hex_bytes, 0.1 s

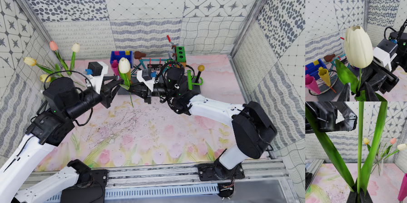R -95 558 394, -100 0 5, 5 -8 100, 2. L -122 473 365, 67 16 73, 74 1 -68, 18. Camera 858, -1 86 51, 100 1 0

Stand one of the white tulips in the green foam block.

800800800800800800FFF7FF8037DA800800800C70
